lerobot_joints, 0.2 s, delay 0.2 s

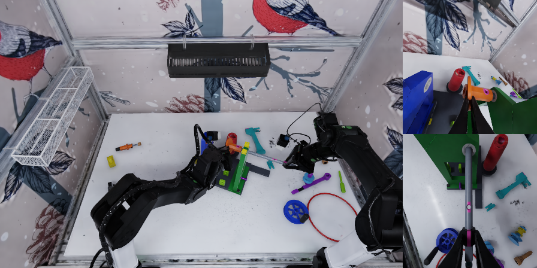R joints -3 91 78 -64 -27 -66, 328 -242 172, 20 45 -87, 92 -40 1, 20. L joints -44 101 54 32 -14 -27, 392 -24 181, 84 -47 -26, -36 -85 37, 6. Camera -126 71 876, 65 0 -76, -1 -100 0
{"right_j1.pos": -2.6, "right_j2.pos": 90.9, "right_j3.pos": 77.7, "right_j4.pos": -63.9, "right_j5.pos": -26.9, "right_j6.pos": -66.0, "right_grip.pos": 21, "left_j1.pos": -43.6, "left_j2.pos": 101.0, "left_j3.pos": 53.5, "left_j4.pos": 32.3, "left_j5.pos": -14.0, "left_j6.pos": -27.3, "left_grip.pos": 6}

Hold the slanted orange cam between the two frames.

{"right_j1.pos": -2.1, "right_j2.pos": 91.2, "right_j3.pos": 77.7, "right_j4.pos": -63.6, "right_j5.pos": -27.2, "right_j6.pos": -65.3, "right_grip.pos": 16, "left_j1.pos": -44.1, "left_j2.pos": 101.2, "left_j3.pos": 53.5, "left_j4.pos": 32.5, "left_j5.pos": -14.7, "left_j6.pos": -28.0, "left_grip.pos": 0}
